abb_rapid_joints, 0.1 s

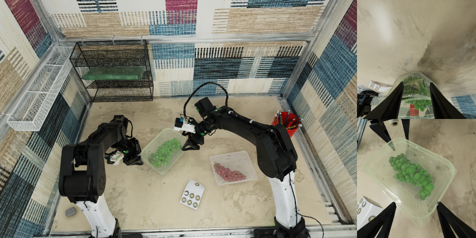R joints 31 124 100 -42 -36 -46, 383 32 102, -3 67 -74, 99 -6 -10, 78. L joints -2 104 68 -50 21 -104, 332 236 58, 4 -36 -93, 98 20 -3, 52. Camera -113 65 878, 63 -1 -78, -3 -100 -2
T_ROB_R: MoveAbsJ [30.9,124.3,99.9,-41.9,-36.4,-46.3], vmax, fine, tool0;
T_ROB_R: g_MoveTo 77.8;
T_ROB_L: MoveAbsJ [-1.8,104.1,68.4,-50.4,21.0,-103.7], vmax, fine, tool0;
T_ROB_L: g_MoveTo 51.5;

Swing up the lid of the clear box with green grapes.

T_ROB_R: MoveAbsJ [32.9,125.3,103.4,-42.0,-39.8,-43.7], vmax, fine, tool0;
T_ROB_R: g_MoveTo 74.1;
T_ROB_L: MoveAbsJ [-4.2,104.5,67.1,-47.4,24.8,-103.3], vmax, fine, tool0;
T_ROB_L: g_MoveTo 51.8;
